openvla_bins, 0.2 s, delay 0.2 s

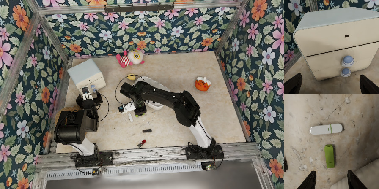R -19 97 1011, -1 49 87, -25 -84 47, 47. L -330 -5 1029, -34 -68 65, 94 -26 22, 92. Camera 994, -1 -49 -87

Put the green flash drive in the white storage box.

128 128 128 128 128 129 133 128 128 128 128 128 128 255
